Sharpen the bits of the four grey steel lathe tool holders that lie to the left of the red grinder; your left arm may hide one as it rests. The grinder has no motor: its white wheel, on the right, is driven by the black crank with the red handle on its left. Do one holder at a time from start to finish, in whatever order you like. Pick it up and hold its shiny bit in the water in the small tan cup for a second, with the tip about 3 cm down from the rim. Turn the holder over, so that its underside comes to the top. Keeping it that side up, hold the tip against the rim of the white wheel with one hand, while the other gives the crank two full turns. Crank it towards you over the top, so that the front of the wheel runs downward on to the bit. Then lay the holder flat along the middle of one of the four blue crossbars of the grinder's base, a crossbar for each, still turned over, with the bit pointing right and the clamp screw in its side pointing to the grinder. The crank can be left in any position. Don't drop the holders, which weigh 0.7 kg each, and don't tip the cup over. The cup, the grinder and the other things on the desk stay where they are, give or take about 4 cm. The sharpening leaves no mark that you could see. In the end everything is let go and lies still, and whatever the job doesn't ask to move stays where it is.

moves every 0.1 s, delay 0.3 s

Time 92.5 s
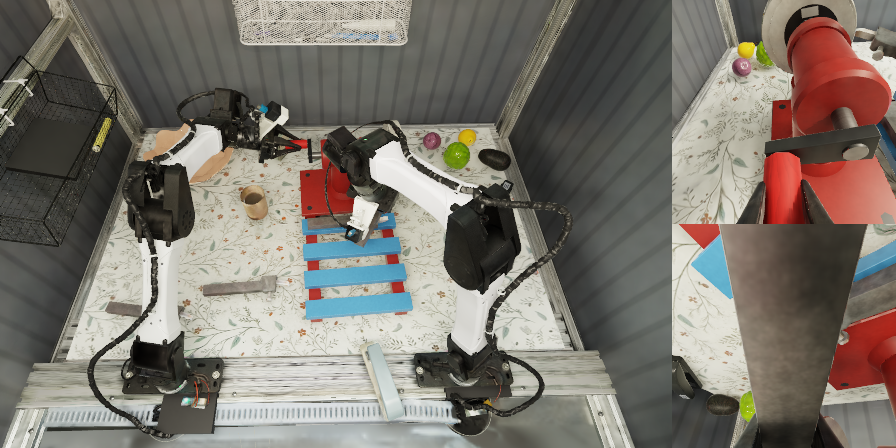C557 R525679381528590532414509550025 L477674424595530510508508401022

R499499505 L499493502
R498499505 L499494501
R498499505 L499494501
R499499505 L499495501
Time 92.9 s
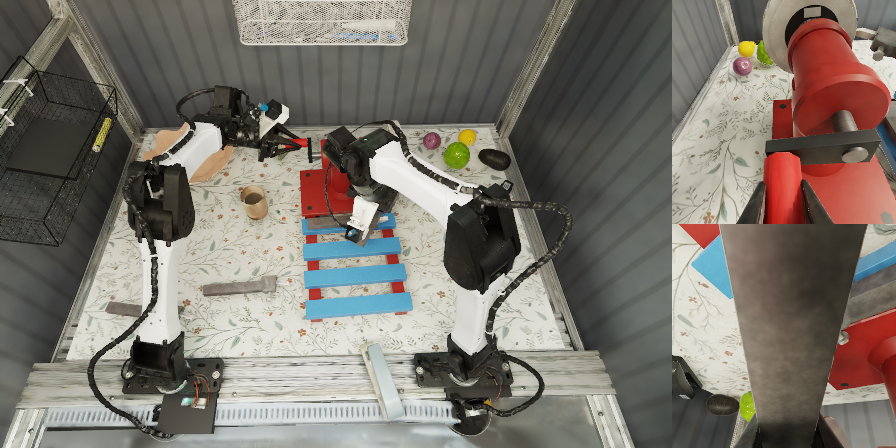C557 R525679381528590532414509550025 L477673424594531510508509401022

R499499505 L500495501
R499499505 L500495501
R499499505 L500495501
R499499505 L499495501
R499499505 L499496501
R499499505 L500497501
R499499505 L500498501
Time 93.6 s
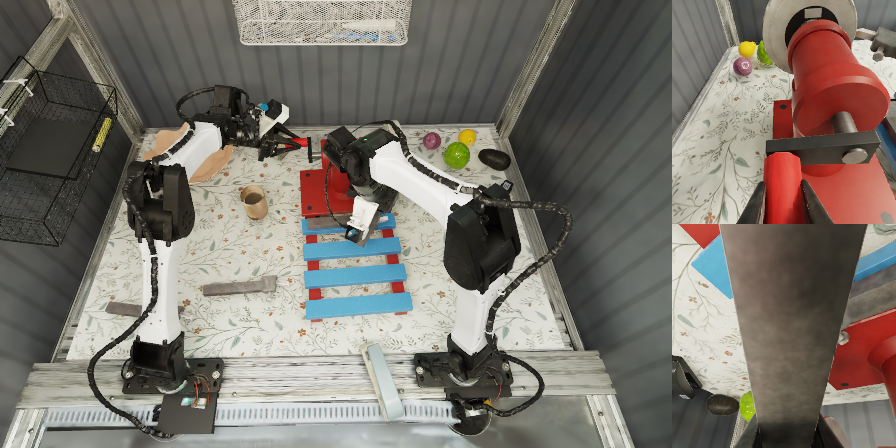C557 R525679381528590532414508550025 L477673424594532510508509401022

R499499505
R499499505
R498499505
R499499505
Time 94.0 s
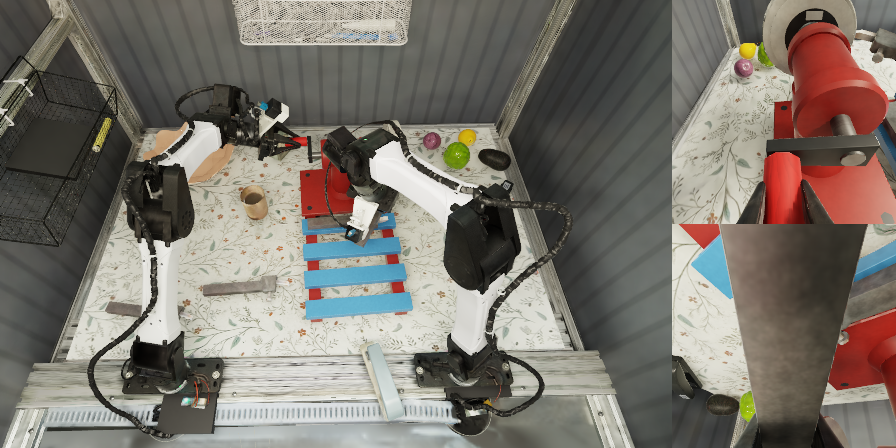C557 R525679382528590532414509550025 L477672424594532511508510401022

R499499505
R498499505
R499499505
R499499501
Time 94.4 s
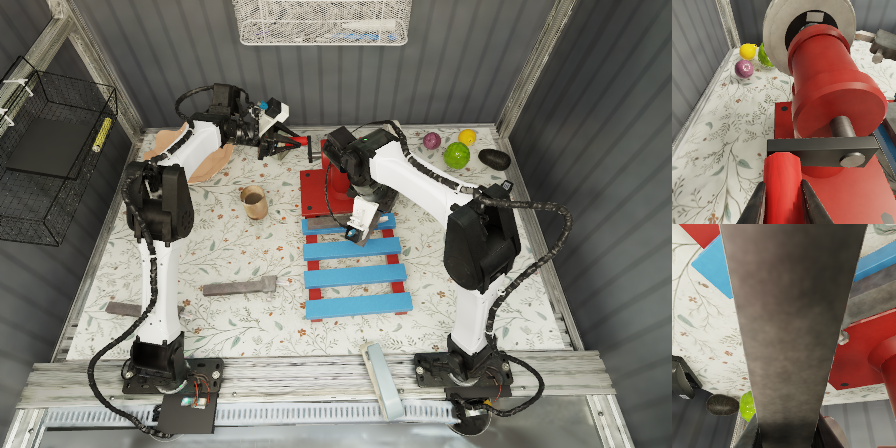C557 R525679382528590532414508550025 L477672424594531511508511401022

R499499498 L500502501
R499500488502502501490 L500502501500500499533
R499501478502504502490 L500501501500500499533
R499503473501511504490 L501502500499501499527
R498503469500517505490 L501505494495502499500
R497505469497523506490 L496504492494502499500
R497509467494527506490 L490502492494502499500
R497512467492529506490 L478497489495502499500
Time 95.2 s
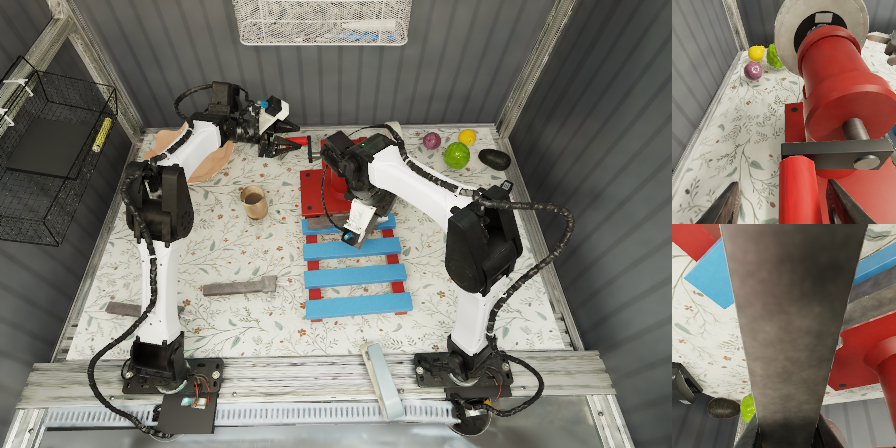C557 R523680380526590534416504554025 L477671426594531514509516402054

R494515468490530506490 L465491488496502499500
R496515470490524504490 L467488490498502498500
R497516469489523504490 L466487481498503500500
R497515467488524504490 L470489470498504502500
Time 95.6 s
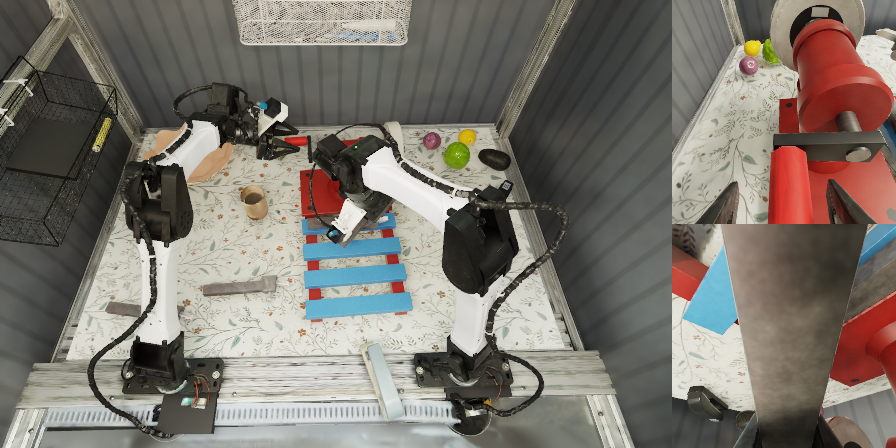C557 R519681378526591532430495571025 L474672424593533513509512401054

R498512468488521503490 L478491469497505502500
R497513468488521503490 L482498463496504504500
R497513467488521503490 L485511457494502506500
R497513466488521503490 L487520454492501508500
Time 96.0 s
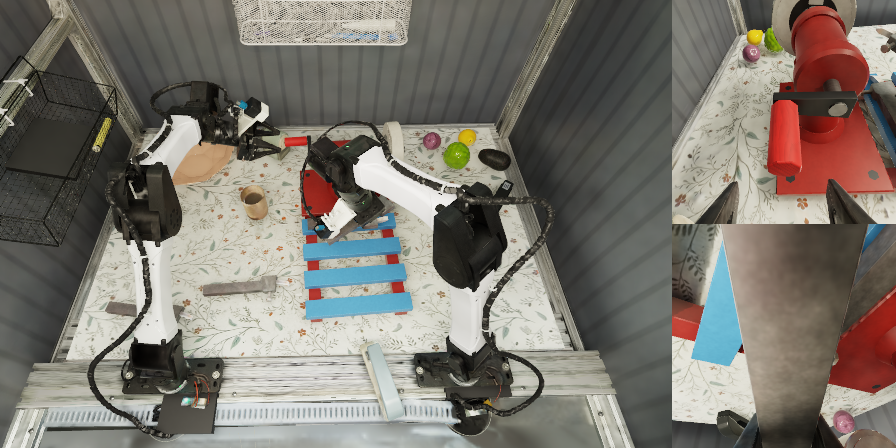C557 R516684376525593525446492584025 L463670422592536514510513401054

R497516466487521503490 L486521455493501509500
R497519466487521503490 L486520458495500510500
R497521466487522503490 L485523456495500511500
R498523468487520503490 L486524455495500511500
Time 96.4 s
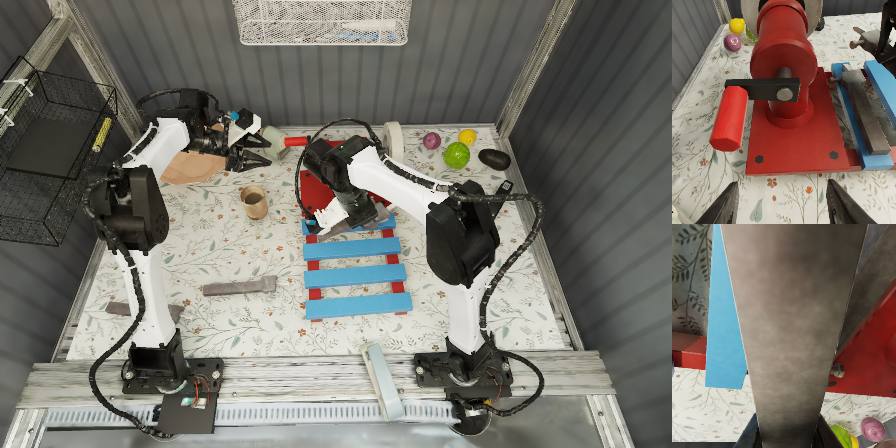C557 R513686375523595520461490592025 L459670410590542512507511401054

R498525468487518502490 L486523457496500511500
R500527468487516502490 L486523458496500511500
R503525467487513500490 L486524459495500511500
R506521467486509499490 L487524459495500511500
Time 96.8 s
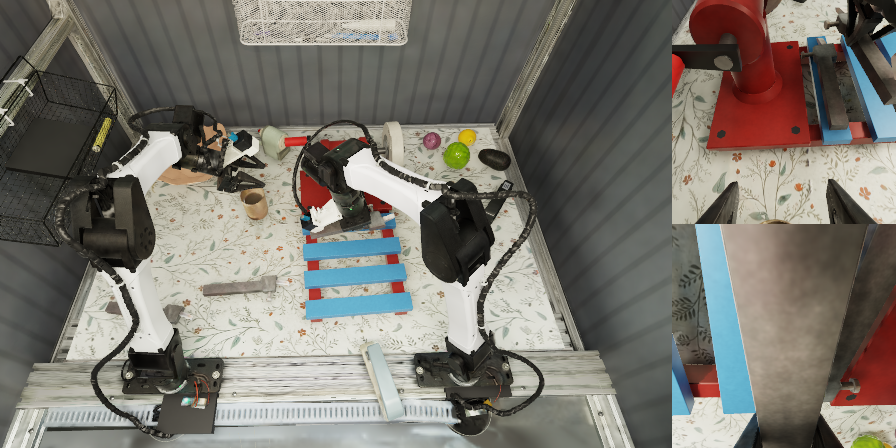C557 R511689374520597516478489597025 L456675396585552511507509401054

R506516468487507498490 L487525458495500511500
R507514469487505498490 L488525456494500511500
R508514469487505497490 L488525456494500511500
R509513468487504496490 L489525456494500511500
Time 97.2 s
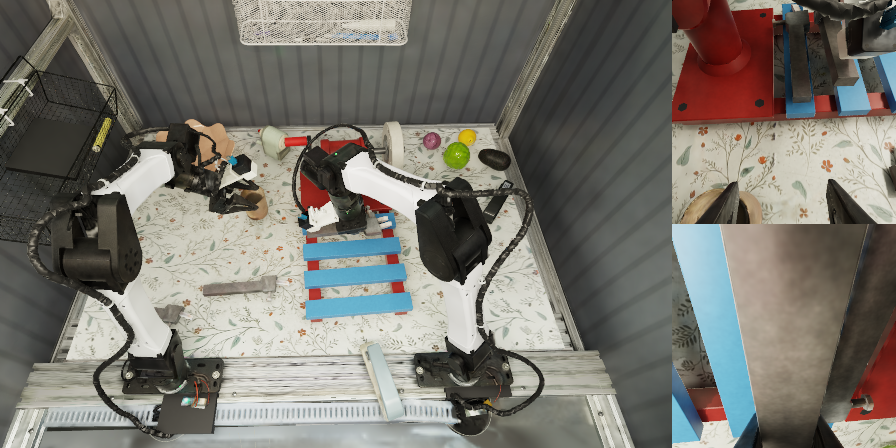C557 R509693373518598514487489598025 L452680383578562510507508401054

R509513468487504496490 L489525455494500511500
R509513468487504496490 L489525455493501511500
R508511471488503497490 L490525455493501511500
R507506477490502497490 L491525456492501511500
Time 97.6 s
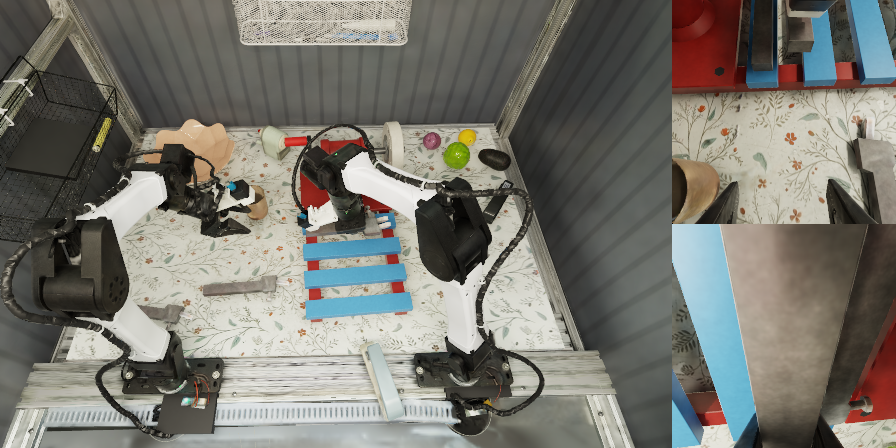C557 R509693373517598513488489599025 L448685370570570511508508401054

R506502486493501498490 L492524459492501510500
R505500492496500498490 L493521464492501509500
R503500496 L494519469492500507500
R503500498 L495517473491500506500
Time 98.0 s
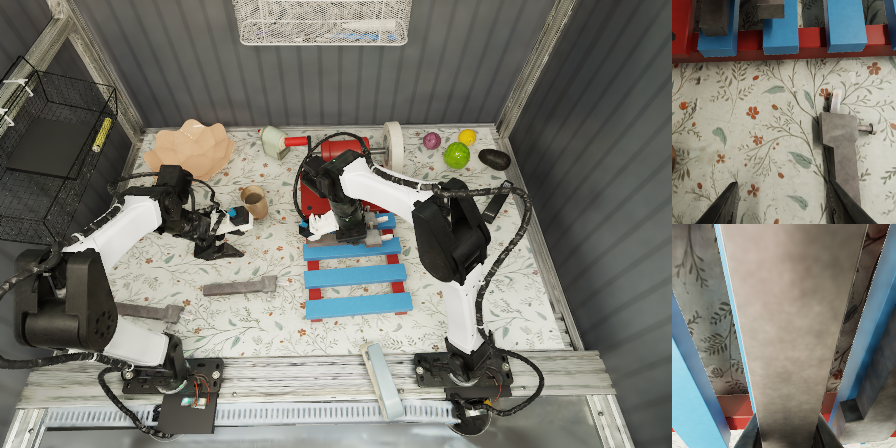C557 R510696367519598505491497600025 L445690358562578511507508401054

L495515476491499505500
L496514478491500504500
L497513478490500504500
L498513478490500504500
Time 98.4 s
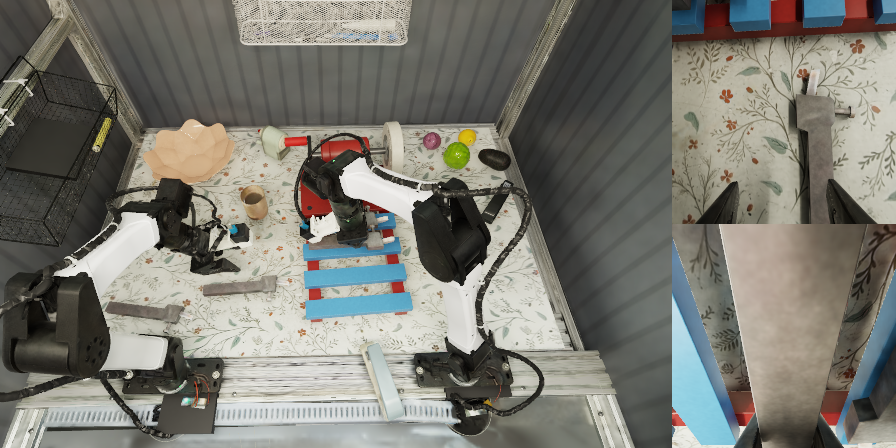C557 R510696366520598502491500600025 L443693351556582511506509401054

L498513478490500504500
L497513476490500503500
L498512479490500502500
L498511481490500502500
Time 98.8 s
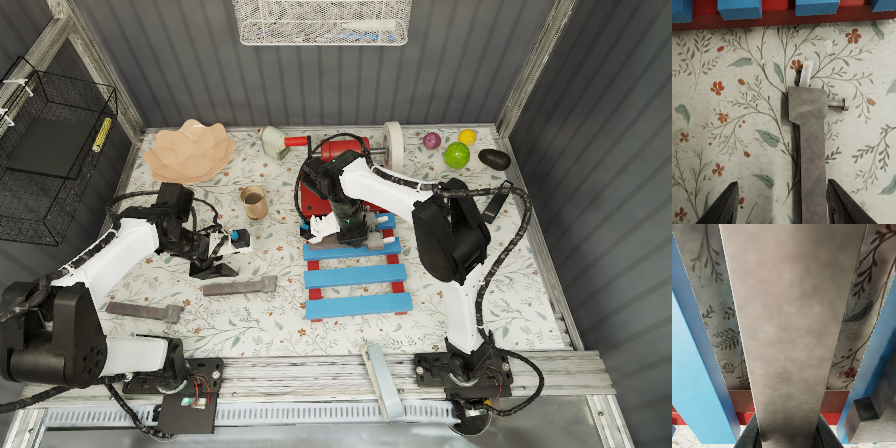C557 R511696366520598502491500600025 L443694349553584512506510401054

L499511483490500502500
L499510483490500501500
L500510483489500501500
L500510484490500501500
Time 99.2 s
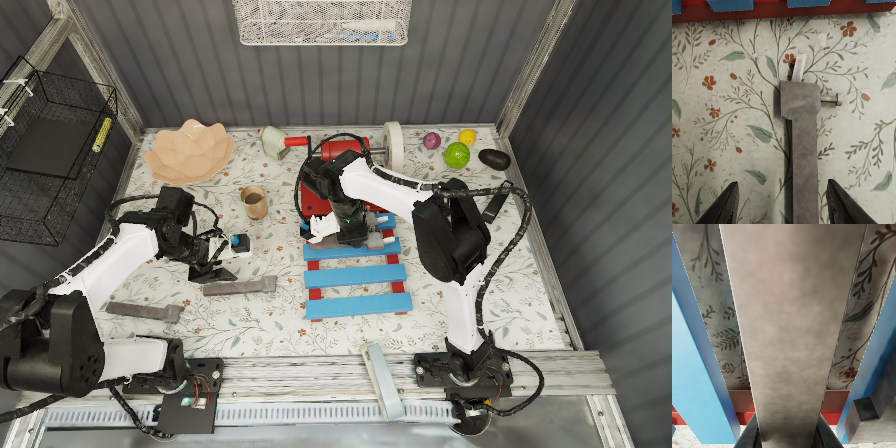C557 R511696366520598502491500600025 L442695347552585512507510401054

L500510485490500501500
L500509485490500500500
L499508487491500500500
L500507490493500500500
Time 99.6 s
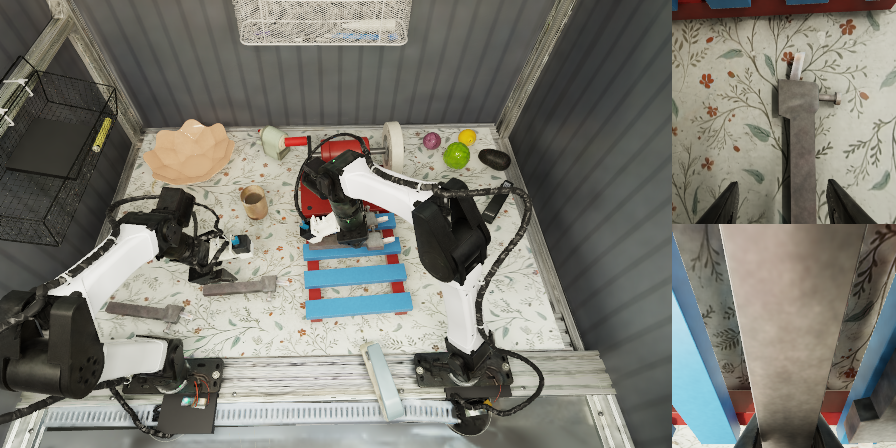C557 R511696366520598502491500600025 L442695347551585511507509401054

L500505494495500500500
L501502497
hold
hold
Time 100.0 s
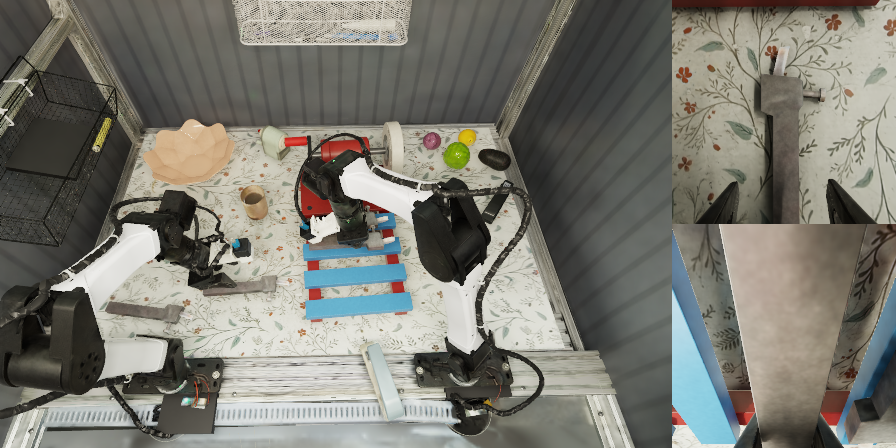C557 R511696366520598502491500600025 L442697344550586505507502400054

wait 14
R500501500
R499503500
R499507500
R499510501
R498510502
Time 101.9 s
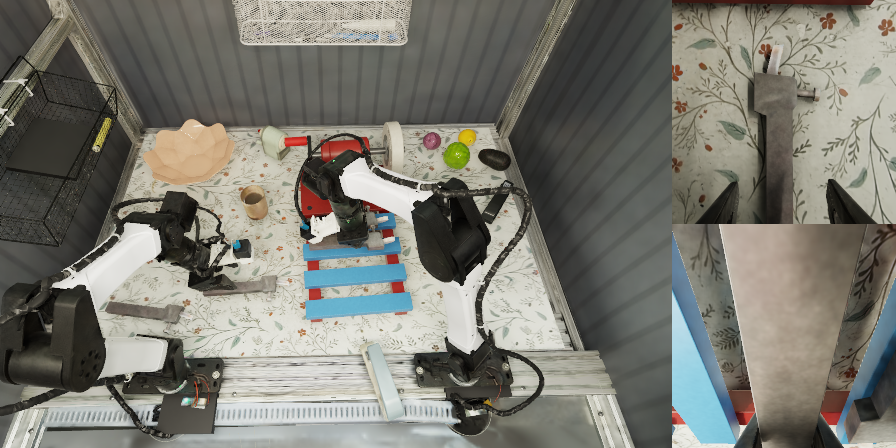C557 R511696366520598502491500600025 L442697343550587504507500400054

R497509503
R496509504
R496509504
R496507504
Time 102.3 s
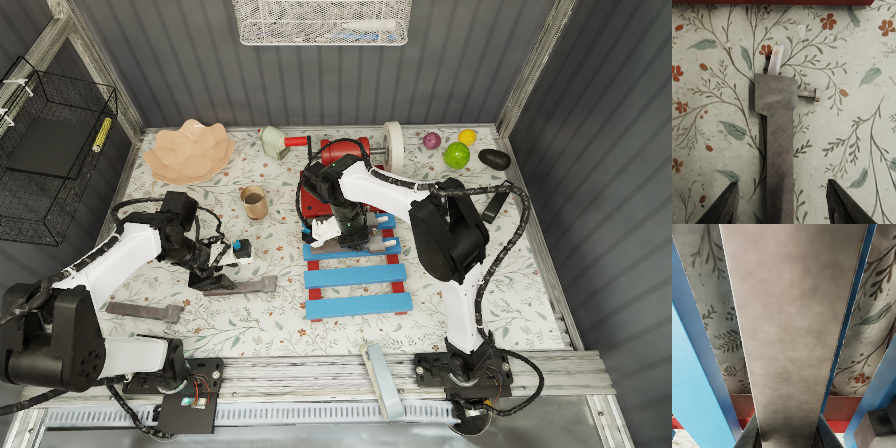C557 R512699365522598500491502600025 L442697343550586504507500400054

R496505504
R496504504
R497503504
R497502503
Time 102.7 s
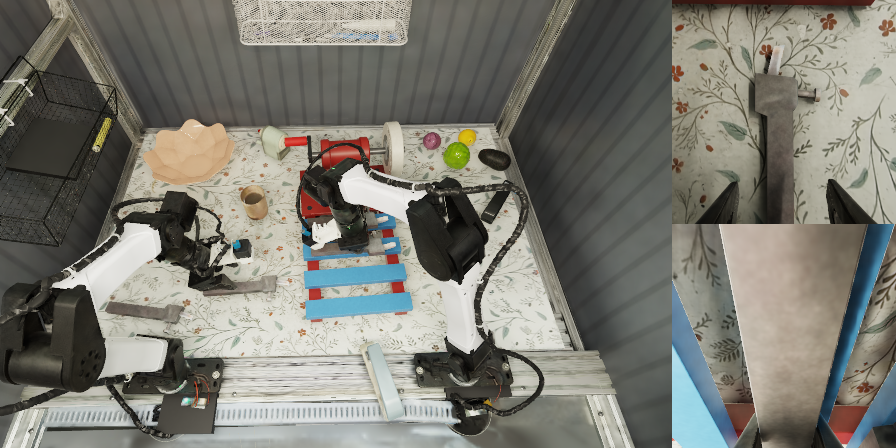C557 R512702365522598500491502600025 L442697343550586504507500400054

R498502502
R498502502
R498502502
R498502502
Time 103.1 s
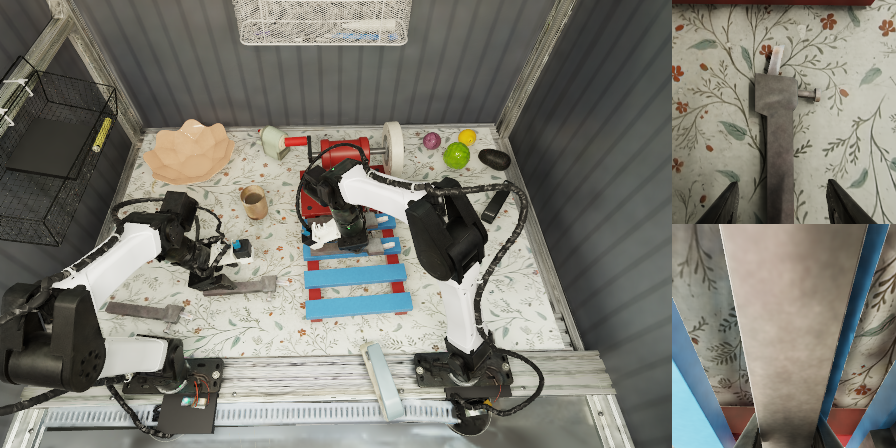C557 R511702365521598501491501600025 L442697343550586504507500400054

R498502502
R499502502
R499502502
R499502501
R498501501
R498502501
R499502502501501501526 L500503500
R499501502501501501526 L500506500
R499500501501500501523 L500516500
R500496498 L500525499500501500500
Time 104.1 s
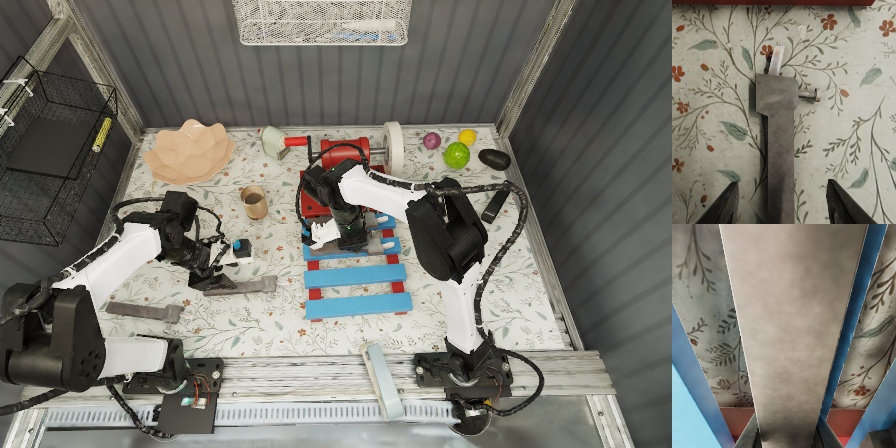C557 R511702365521598501491501600026 L442697343550586504507501400054

R501486496498500501500 L500536496
R502476496497500502500 L500540496
R501463496497500507500 L500534499
R499454496497500511500 L500524501
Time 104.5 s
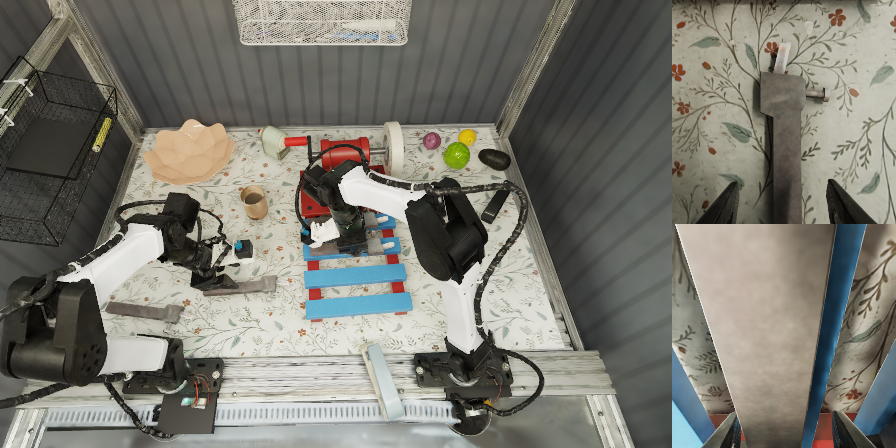C557 R510703367520598504491498600050 L442701344550586504507501400054

R500452495497500514500 L500516502503501499500
R500460494497499512500 L500512499
R499468492495498511500 L500510496
R498474491495498511500 L499509494
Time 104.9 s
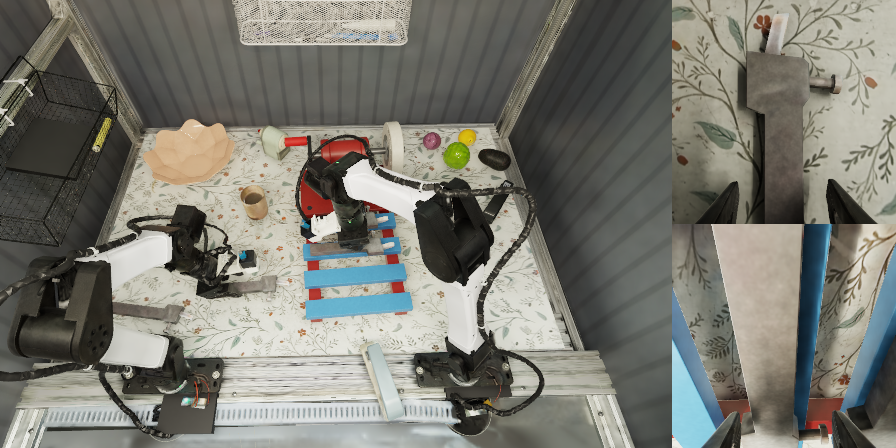C557 R510696367515599504491497600050 L442710344550586503507500400054

R498475492495498511500 L499508494
R498475493496498511500 L499508492
R497476493497498510500 L499507491
R496478494497498510500 L498507491
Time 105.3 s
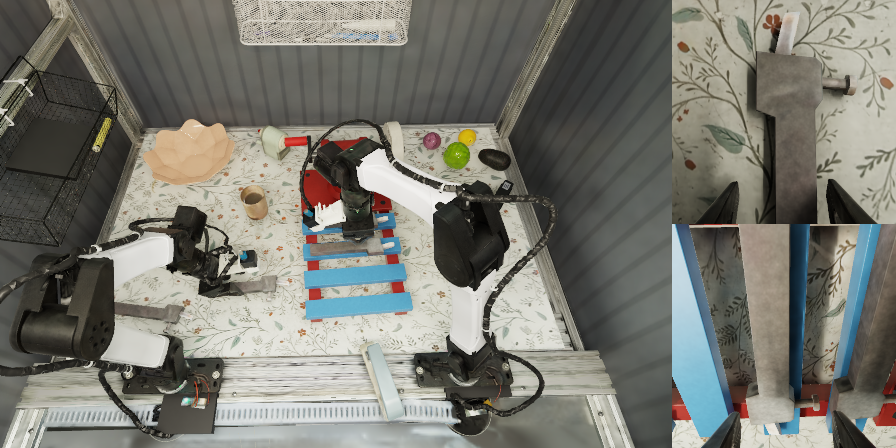C557 R511689367506600503492497600050 L442712345551586506507502400054

R496480494497498509500 L498507491
R496479495498499509500 L498507491
R496478495498499510500 L499505492
R496480495498499509500 L500502496
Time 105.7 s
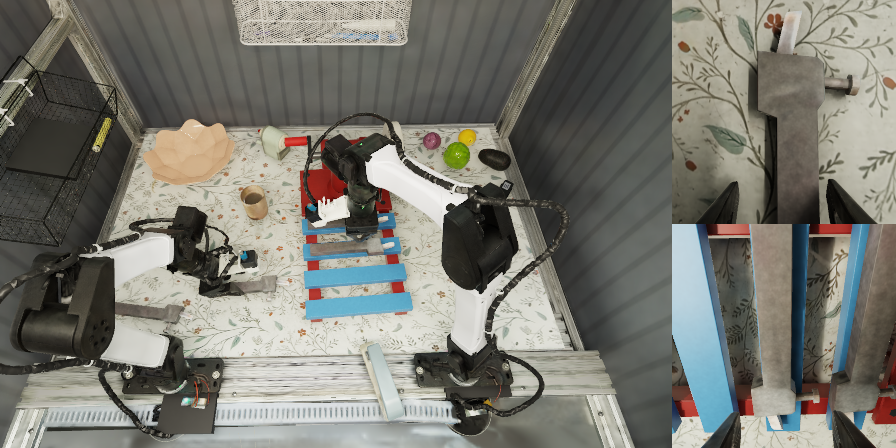C557 R511686367499600502492498600050 L442712345551586506507503400054

R496482495498499507500
R496485495498498505500
R496487495498498505500
R497487496499498505500
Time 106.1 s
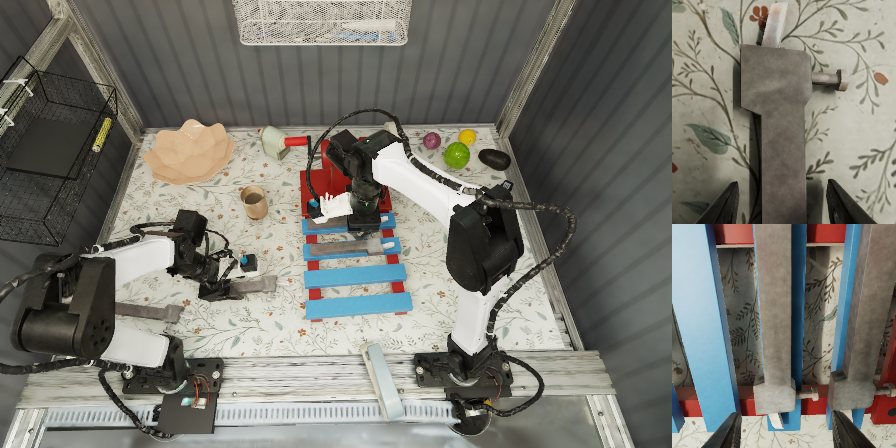C557 R511683367494600501492498600050 L442713343551586504506501400054

R497488496499499504500
R498488497499499504500
R498491498
R500496498
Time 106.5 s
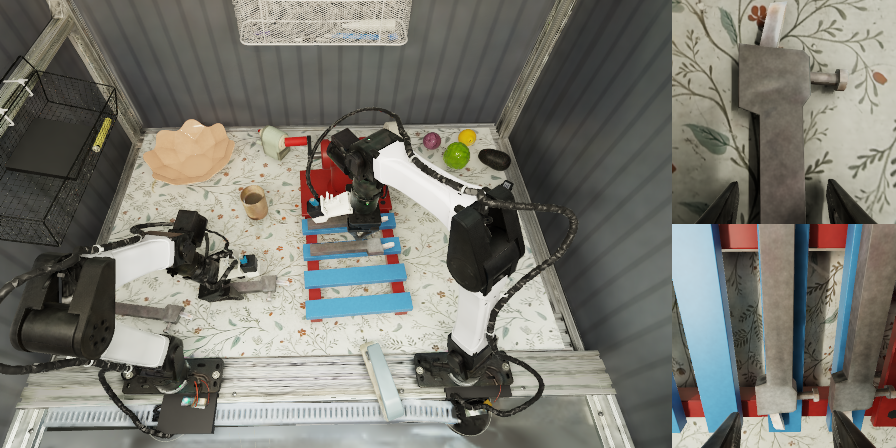C557 R510683366492600500491499600050 L442713343551586504506501400054

hold
hold
hold
hold
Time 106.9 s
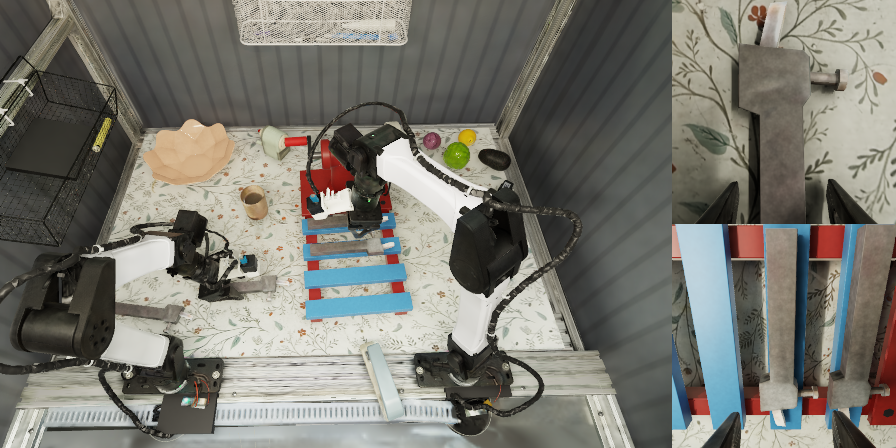C557 R510680366489599500491499600050 L442713343551586504506501400054

R499500500501500502500 L500500500500500500460
R498499500502499504500 L500500500500500500460
R496497501503496511500 L501496501501500499465
R493496501505494517500 L502492503501500498477
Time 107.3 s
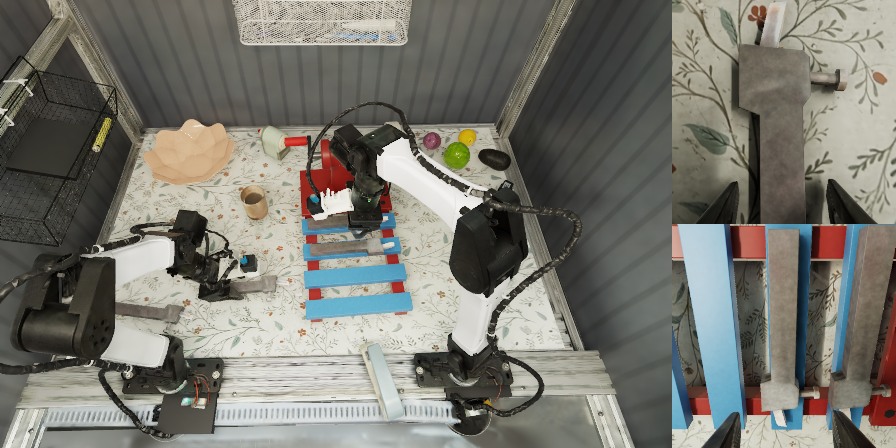C557 R510680366489599499490499600050 L442713343551586504506501400045

R489494502506492522500 L505481506503500497477
R484491503507490525500 L508469509504500495477
R480489504508489527500 L509457511505500494490
R479489505508488527500 L510447518507499493490
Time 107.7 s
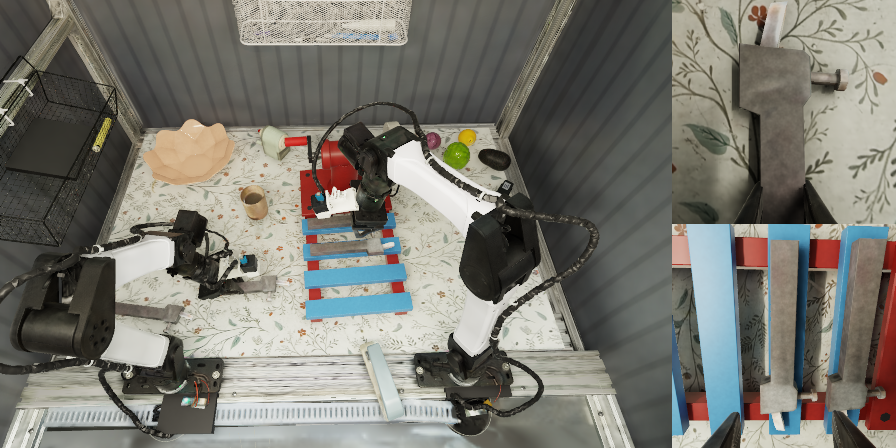C557 R510678365479598502489496599050 L442713343551586504506501400024

R478489505508488528500 L510439521505495492490
R478487505509488528500 L510436518500492491490
R481490504507491521500 L509448512498492491490
R482489504507491521512 L510448511494490490490
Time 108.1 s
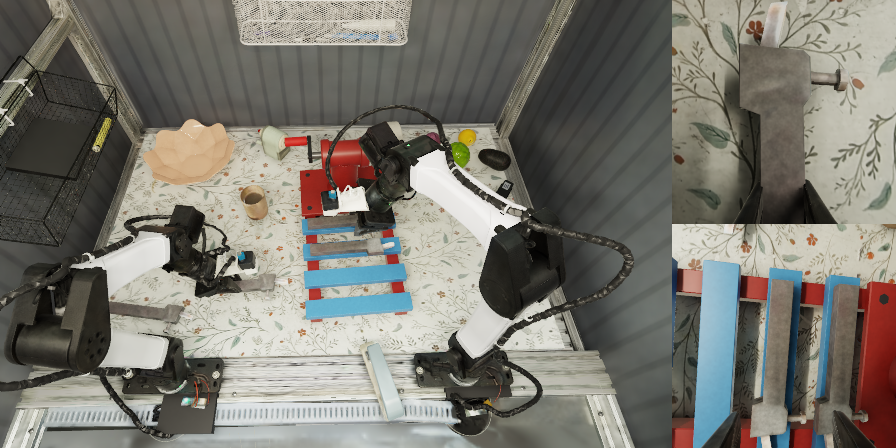C557 R508675365456590505483486598050 L442707343551586503506500400024

R482488504507491522512 L509445511491487489490
R485491502506492519507 L509445513492487489490
R485489502506492520500 L510442517492485488490
R483487502507491522500 L511442515489484487490
